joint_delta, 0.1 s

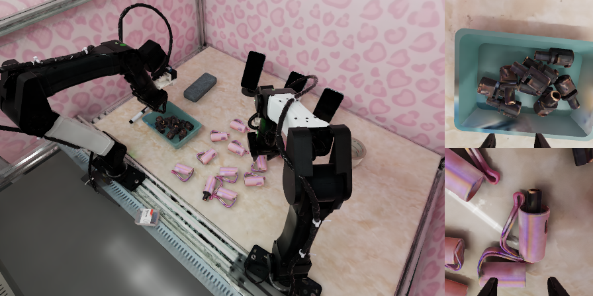R joints 38 104 80 -66 -1 0, 264 -100 79, -2 2 -100, 60 -80 -3, 38. L joints -6 66 53 -63 0 -1, 225 282 125, 24 -3 -97, -9 -100 1, 29. Camera -169 -224 733, 49 31 -81, 53 -84 0

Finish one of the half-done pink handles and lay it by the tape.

R499499495503515510499 L500500500500500500499
